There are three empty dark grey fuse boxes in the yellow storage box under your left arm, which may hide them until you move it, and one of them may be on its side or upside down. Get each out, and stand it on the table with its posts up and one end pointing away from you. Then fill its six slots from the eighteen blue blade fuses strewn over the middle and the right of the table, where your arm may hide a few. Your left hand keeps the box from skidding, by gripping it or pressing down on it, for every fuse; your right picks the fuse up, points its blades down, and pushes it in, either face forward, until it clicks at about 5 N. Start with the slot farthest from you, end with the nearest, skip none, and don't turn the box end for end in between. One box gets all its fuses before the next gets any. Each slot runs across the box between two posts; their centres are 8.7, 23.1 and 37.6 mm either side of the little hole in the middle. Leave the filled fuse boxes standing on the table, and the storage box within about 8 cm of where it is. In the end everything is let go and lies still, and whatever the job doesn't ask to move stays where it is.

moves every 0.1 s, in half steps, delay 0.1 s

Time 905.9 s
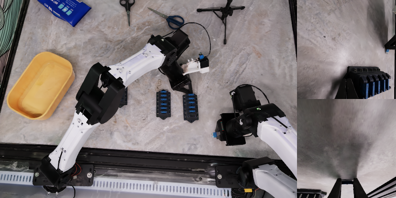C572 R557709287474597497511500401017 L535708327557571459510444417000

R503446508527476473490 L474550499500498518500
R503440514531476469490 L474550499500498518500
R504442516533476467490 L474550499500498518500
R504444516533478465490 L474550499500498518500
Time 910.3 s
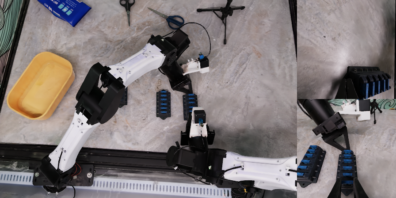C572 R535695303501540592600497501017 L535708327557571459510444417000

R499488508506504503490 L474550499500498518500
R498490504 L474550499500498518500
R498496502 L474550499500498518500
L474550499500498518500
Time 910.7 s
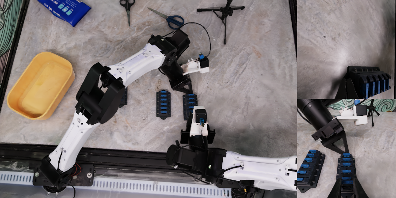C572 R536694304502537593600498499017 L535708327557571459510444417000

L474550499500498518500
L474550499500498518500
L474550499500498518500
R498500500 L474550499500498518500
R498502500 L474550499500498518500
R498506498 L474550499500498518500
R500510498 L474550499500498518500
R500510498 L474550499500498518500
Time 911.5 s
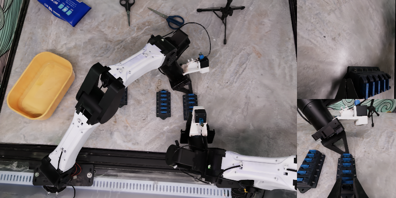C572 R535694304502537593600497499017 L535708327557571459510444417000

R500508498 L474550499500498518500
R500506498 L474550499500498518500
R502506498 L474550499500498518500
R504506498 L474550499500498518500
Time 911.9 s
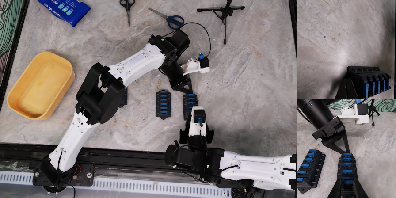C572 R535695304502537593600498499017 L535708327557571459510444417000

R504506498 L474550499500498518500
R504506498 L474550499500498518500
R506506497 L474550499500498518500
R506506497 L474550499500498518500
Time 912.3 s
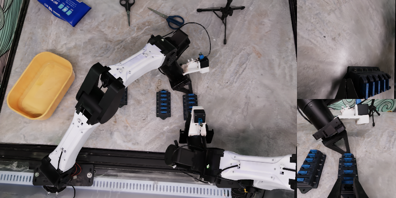C572 R535695304502537593600498499017 L535708327557571459510444417000

R506506497 L474550499500498518500
R502502498 L474550499500498518500
L474550499500498518500
L474550499500498518500
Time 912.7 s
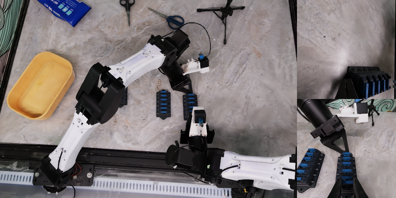C572 R536695304502537593600498499017 L535708327557571459510444417000

L474550499500498518500
R500502498498498500490 L474550499500498518500
R498504498 L474550499500498518500
R500508498498498496490 L474550499500498518500
R500510498 L474550499500498518500
R500514498495498494490 L474550499500498518500
R500516498495498494490 L474550499500498518500
R498518498494498497490 L474550499500498518500
R496518498494498497490 L474550499500498518500
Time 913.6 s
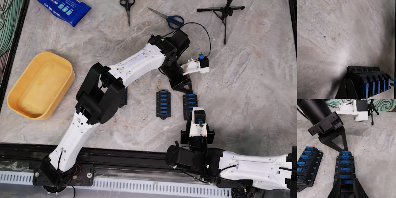C572 R536697304503538593600495498017 L535708327557571459510444418000

R496518498492498497490 L474550499500498518500
R494518497492496497490 L474550499500498518500
R494518497490496499490 L474550499500498518500
R494518497490496499490 L474550499500498518500
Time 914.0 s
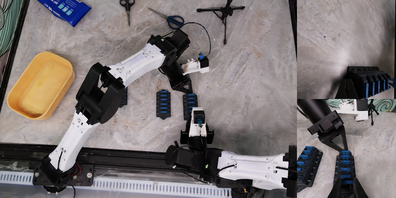C572 R536697304503537593600495498017 L535708327557571459510444417000

R494518497490496499490 L474550497500498518500
R494518497490496499490 L474550499500498518500
R494518497490496499490 L474550499500498518500
R496516496490496499490 L474550497500498518500
R496516496490496499490 L474550497500498518500
R496516496492496499490 L474550497500498518500
R496510496494498499490 L474550497500498518500
R498502500498500500490 L474550497500498518500
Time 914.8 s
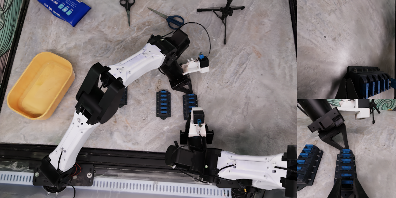C572 R536698303503539592600495499017 L535708327557571459510445417000

R500486502504502504490 L474550497500498518500
R500476504507502507490 L474550497500498518500
R498474504507502509490 L474550497500498518500
R498472504507502509490 L474550497500498518500
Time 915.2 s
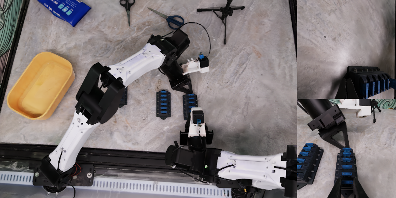C572 R535698303502540592600496500017 L535708327557571459510445417000

R502480502507502505490 L474550497500498518500
R502486502504500502490 L474550497500498518500
R504490502 L474550497500498518500
R504490500 L474550497500498518500
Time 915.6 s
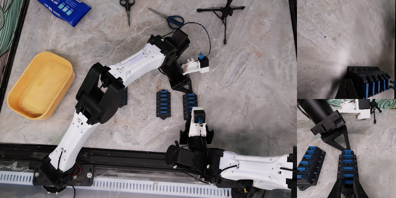C572 R535697303501539592600499500017 L535708327557571459510445417000

R502490500 L474550497500498518500
R502490502 L474550497500498518500
R502490502 L474550497500498518500
R502490502 L474550497500498518500
R500490502 L474550497500498518500
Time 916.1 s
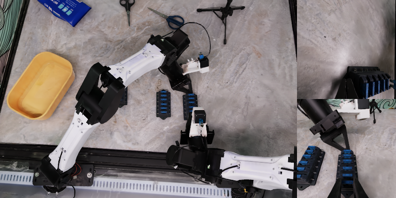C572 R535697303501539592600499500017 L535708327557571459510445417000

R500492502 L474550497500498518500
R502494502 L474550497500498518500
R502494502 L474550497500498518500
R502496502 L474550497500498518500
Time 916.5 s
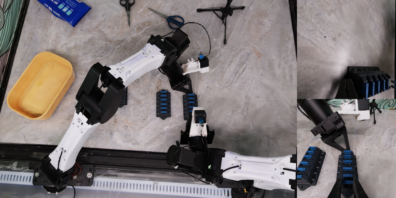C572 R535696303500539592600499500017 L535708327557571459510445417000

L474550497500498518500
L474550497500498518500
L474550497500498518500
L474550497500498518500
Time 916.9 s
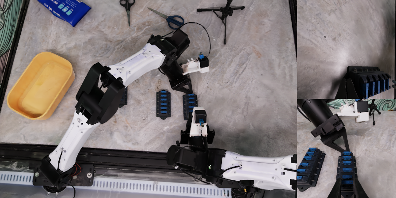C572 R535696304501538593600499500017 L535708327557571459510445417000

L474550497500498518500
R500502500500500498490 L474550497500498518500
R500504500 L474550497500498518500
R502508500499500494490 L474550497500498518500
R502512500497500492490 L474550497500498518500
R502514500497500492490 L474550497500498518500
R500514500497500494490 L474550497500498518500
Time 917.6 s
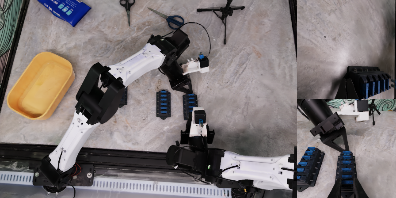C572 R536696304502538593600497500017 L535708327557571459510445417000

R498514500496500496490 L474550497500498518500
R498514500 L474550497500498518500
R498512500494500499490 L474550497500498518500
R498512500 L474550497500498518500
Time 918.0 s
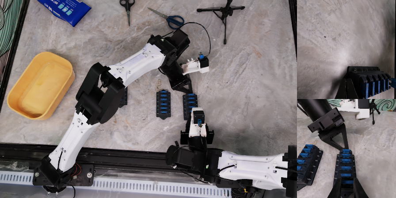C572 R536698304503538592600494499017 L535708327557571459510445417000

R498512500 L474550497500498518500
R496512498 L474550497500498518500
R496510498 L474550497500498518500
R496508498 L474550497500498518500
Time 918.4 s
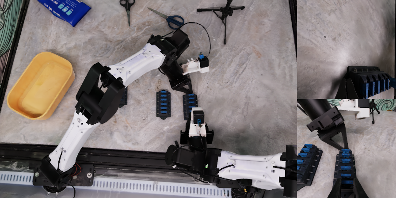C572 R536698304503538592600494499017 L535708327557571459510444417000

R496508498 L474550497500498518500
R496508498 L474550497500498518500
R496508498 L474550497500498518500
R496508498 L474550497500498518500
R498508498 L474550497500498518500
R498508498 L474550497500498518500
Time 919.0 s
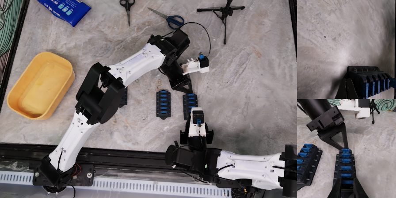C572 R536698304503538592600493499017 L535708327557571459510444417000

R498508498 L474550497500498518500
R496508498 L474550497500498518500
R494508499496498504490 L474550497500498518500
R492508497497498508490 L474550497500498518500
R488508497497496510490 L474550497500498518500
R485508495499496514490 L474550497500498518500
R486504497502496516490 L474550497500498518500
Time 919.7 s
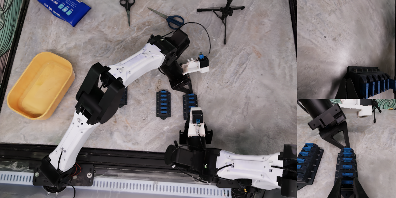C572 R535699304502539592600495500017 L535708327557571459510445417000

R488504497501496514490 L474550497500498518500
R488504497501496512490 L473550495500500518500
R489504495499496508490 L473550495500500520500
R491504495499496506490 L473550495500500518500
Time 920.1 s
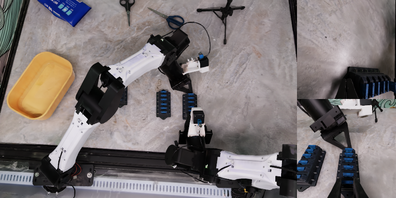C572 R534699304500538592600500500017 L535708327558571460510445417000

R493504495 L473550495500500518500
R493504495 L473550495500500518500
R496504496 L473550495500500520500
R496504496 L473550495500500518500
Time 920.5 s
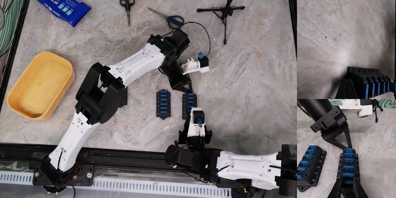C572 R534699304500538593600501500017 L535708327558571460510445417000

R498504496 L473550495500500518500
R498504496 L473550495500500518500
R498502496 L473550495500500520500
R500502498500500498504 L473550495500498520500
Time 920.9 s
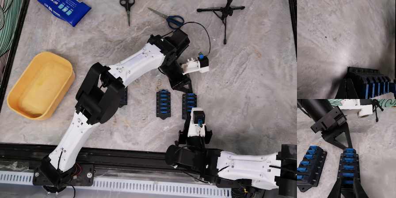C572 R534699304499538593600503500017 L535708327558571460510445417000

R502500500504500498500 L473550495500500518500
R504498502508502499514 L473550495500498518500
R506498503510504499500 L473550495500498520500
R507494505508506499508 L473550495500500520500
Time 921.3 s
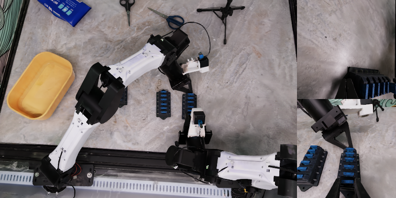C572 R534700304498538593600503501025 L535708327558571460510445417000

R505482510510508501500 L473550495500500520500
R503462510511506505500 L473550495500500520500
R501444510513508509500 L473550495500498518500
R503428510511506507500 L473550495500498520500
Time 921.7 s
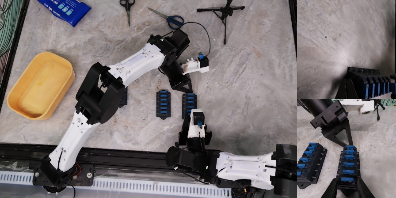C572 R534700303498538593600503501030 L535708327558571460510445417000

R505422510510506499500 L473550495500500520500
R509434509507498487500 L473550495500500520500
R513450507505490473500 L473550495500500518500
R515468507504478463500 L473550495500500520500
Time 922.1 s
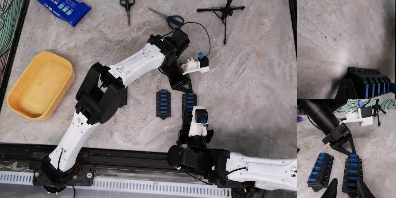C572 R532691303494537593600508504030 L535708327558571460510445417000

R515478507504470459500 L473550495500500520500
R515486509504464457500 L473550495500498518500
R507486509504460459500 L473550495500500518500
R499484508502458462500 L473550495500500520500
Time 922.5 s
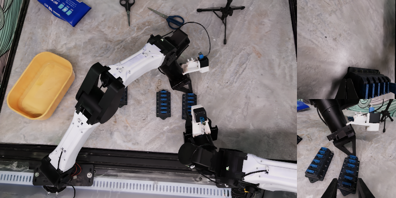C572 R534690303484540590598493520030 L535708327558571460510445417000

R497484506502456462500 L473550495500498520500
R494486505502454462500 L473550495500498520500
R500494502502454460500 L473550495500500520500
R502500502502454458500 L473550495500500520500
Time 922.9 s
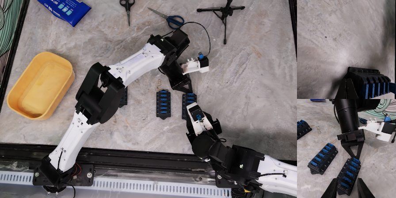C572 R533688304470544585589480541030 L535708327558571460510445417000

R502502500500452458500 L473550495500498520500
R502502498500452458500 L473550495500500520500
R500496498500450460500 L473550495500500520500
R494486499500450464500 L473550495500500520500
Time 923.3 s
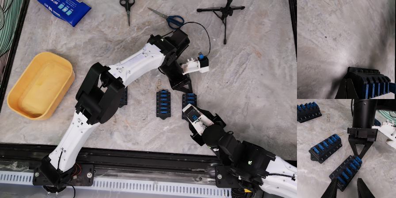C572 R534691303462554575572467561030 L535708327558571460510445417000

R492478501503448468500 L473550495500500520500
R490476501503448470500 L473550495500498520500
R494478501503448468500 L473550495500498520500
R494482501503448468500 L473550495500500520500
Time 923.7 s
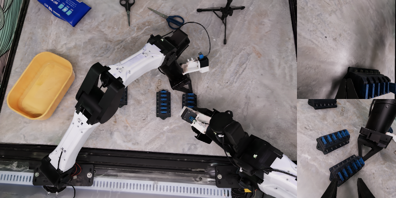C572 R534690303454563563550460576030 L535708327558571460510445417000

R496484500503448468500 L473550495500500520500
R498486498503448468500 L473550495500500520500
R500486500503448468500 L473550495500500520500
R500484500503448468500 L473550495500498520500
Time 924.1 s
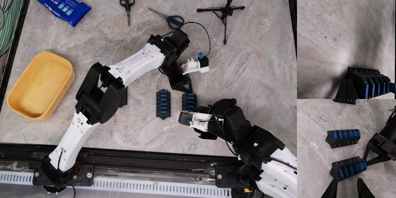C572 R534690302451572549523457587030 L535708327558571460510445417000

R502486502503450468500 L473550495500500520500
R504488500501450468500 L473550495500500520500
R508490499501450468500 L473550495500500520500
R510490501501450468500 L473550495500500518500
